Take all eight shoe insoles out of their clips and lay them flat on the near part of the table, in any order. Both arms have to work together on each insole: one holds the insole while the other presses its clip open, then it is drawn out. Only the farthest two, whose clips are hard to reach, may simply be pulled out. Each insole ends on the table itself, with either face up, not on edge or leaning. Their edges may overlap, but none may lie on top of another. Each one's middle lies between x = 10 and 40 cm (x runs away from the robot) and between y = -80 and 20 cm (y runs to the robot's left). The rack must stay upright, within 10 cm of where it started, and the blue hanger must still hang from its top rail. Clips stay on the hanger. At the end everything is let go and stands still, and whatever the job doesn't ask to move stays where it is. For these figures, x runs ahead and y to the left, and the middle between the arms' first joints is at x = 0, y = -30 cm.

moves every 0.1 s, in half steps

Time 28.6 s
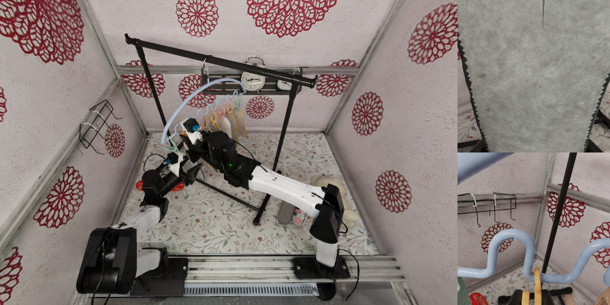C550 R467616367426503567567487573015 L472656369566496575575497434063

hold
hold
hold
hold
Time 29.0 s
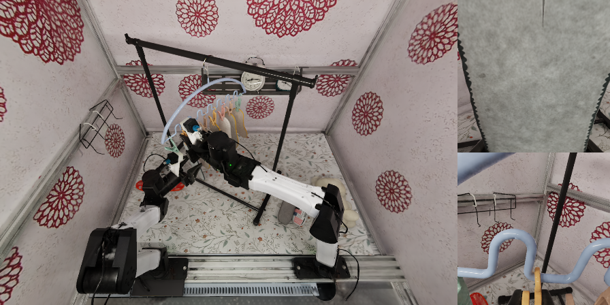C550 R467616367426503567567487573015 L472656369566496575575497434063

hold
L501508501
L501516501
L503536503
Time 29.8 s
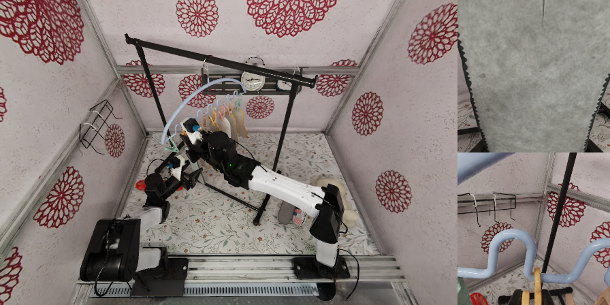C550 R467616367426503567567487573015 L472663368565500576576497435063

R496498493 L472528466482492518500
R492498489 L469548469472492520500
R489496486 L468566470463490520500
R487496487 L466570472459490521500
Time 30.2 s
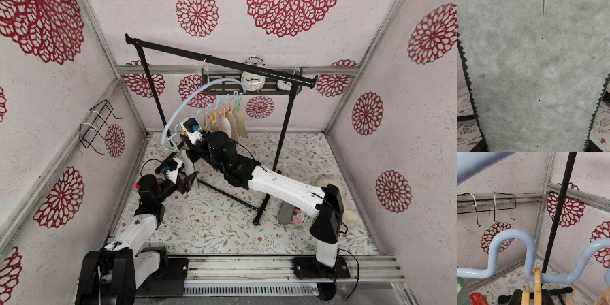C550 R467616367426503568567487573015 L467664363561510578579500438063

R484494484 L462562473460488520500
R482492482500500500530 L451558482459484521500
R480494480500500500530 L443564483455480523500
R484494484500500500520 L426574491448474524500
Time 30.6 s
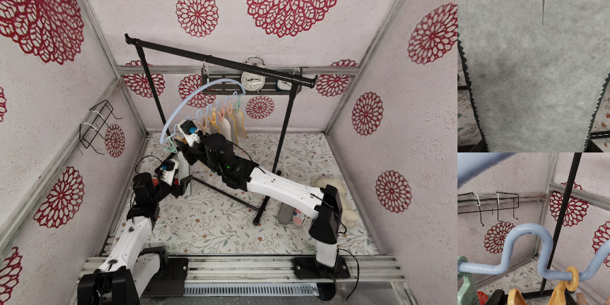C550 R465617365426504567566487574043 L460668361552528580584499446063

R490490490 L414580493442470527500
R501486490 L400586496439466527500
R510488487501502501500 L394594493435464528500
R527496470500500497500 L391598479432466525500
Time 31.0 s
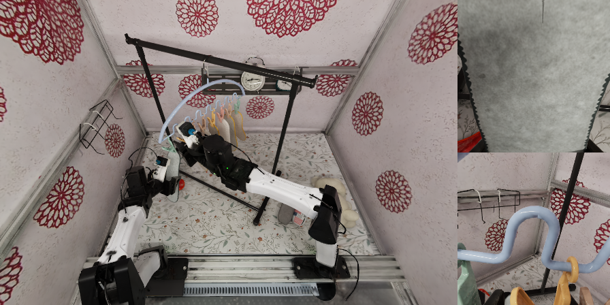C550 R464619364426506567566486574044 L444676363533553578593498462063

R544506456497500494500 L391594464431468524500
R574494463500500497493 L393590449429472523500
R593468480503500503493 L397588439428476521500
R598454504506502508500 L403588425425480518500
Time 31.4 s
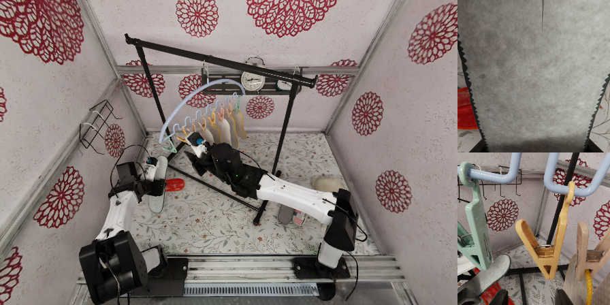C550 R474626360427514567565485574038 L426687359514578562598499479063

R593452523506502511500 L407586415424482517500
R568458523506500511500 L414584405422486515500
R544466510506498508500 L420580397421488511500
R520466494506494508500 L425572385419492507500
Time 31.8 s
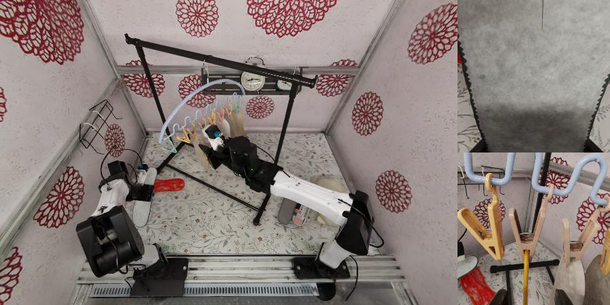C550 R484625365429513569568486572038 L411697349502594533599502489063

R510464487507494510500 L432566375418494503500
R510460487507496510500 L442568377422498498500
R511458489507498510500 L453572383428502496500
R511458489507498510500 L473576414451504496500
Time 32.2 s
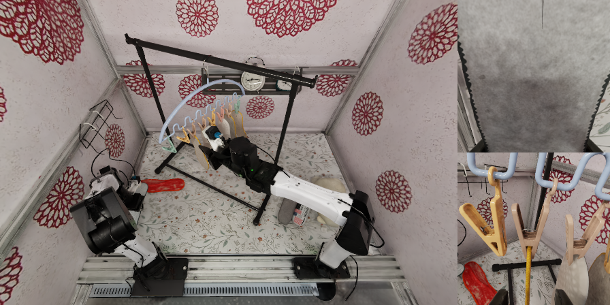C550 R484625365428514568567486573038 L400707336499600502600501493063

R511456489507498510500 L489572446469506497500
R510460493507498510500 L500556469484506499500
R507474496506500506500 L504548479489504497500
R503492500 L509534477490502496500
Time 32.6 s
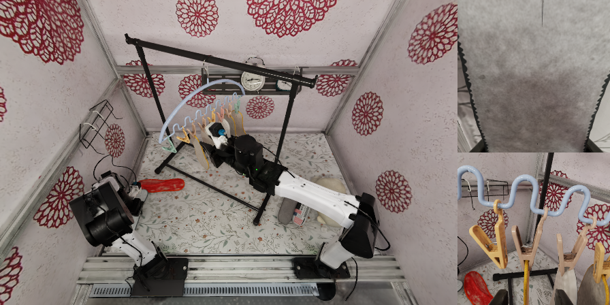C550 R486619364427507568567487573038 L397713335497600498600503492063

R499506501 L511526477489500494500
R497510503 L514522472487500493500
R497510503 L516520470486500491500
R497510503 L517520469486500491500
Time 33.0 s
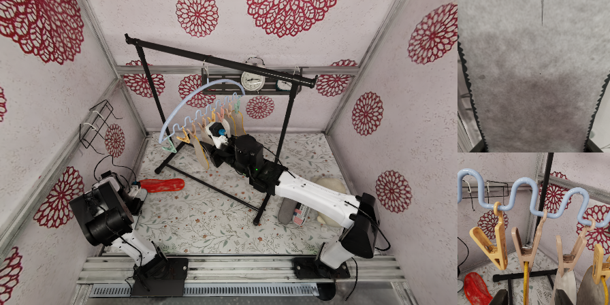C550 R486619364427507568567487573038 L396714335496600498600504492063

R497510503 L518520467486500491500
R497510503 L518518470487500490500
R497510503 L514510477490500493500
R497508500 L507504487493500496500
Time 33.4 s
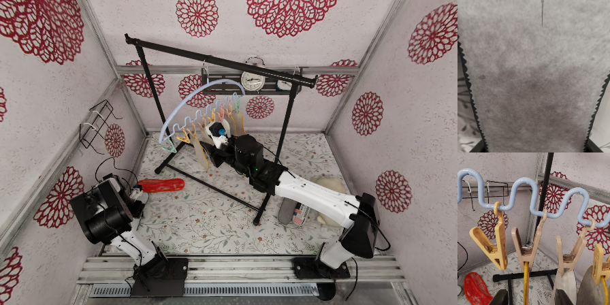C550 R486619364427507568567487573038 L398716332499600494600501492063

R497510500 L504500493
R497510500 L504500496
R497508500
R497508500
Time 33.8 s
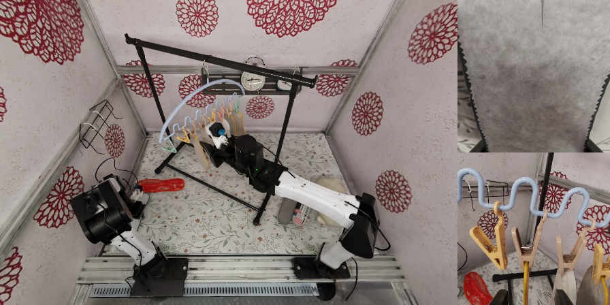C550 R486619364427507568567486573038 L399716331500600492600499492063

R497508500
R497508500
R497506500 L499500501501500501514
R499506501 L499500501501500501511
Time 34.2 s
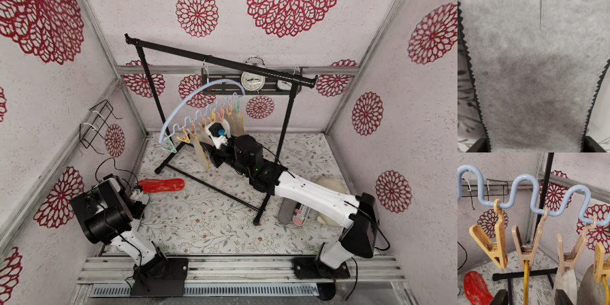C550 R486619364427508568567486573038 L399716331500600492600499492071

R499504501 L500500503503500500506
hold
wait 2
L497480503507500501500
L496462504511500500500
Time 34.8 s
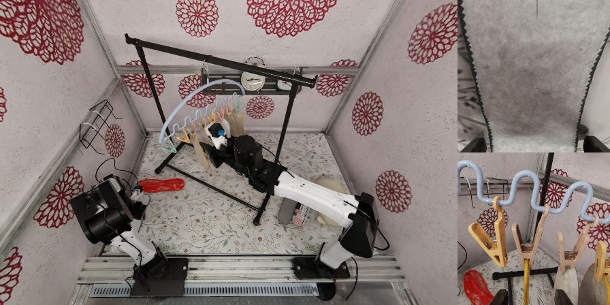C550 R485620364427508568567486573038 L399716331500600492600500491074

L503434528530500501500
L511414551545500500500
L527422589561500499500
L539440613568500497500
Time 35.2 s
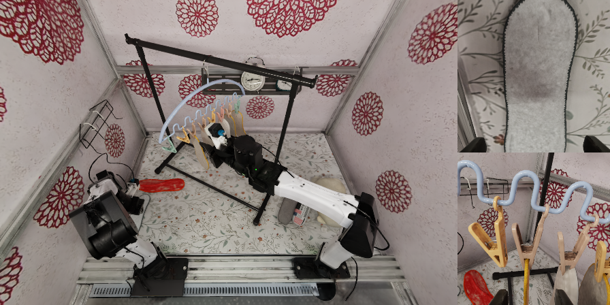C550 R485620364427508568567486573038 L400706337497599512600504492074

L554454630572502493500
L562454639575504490500
L565434639581504487521
L568418639583506485521
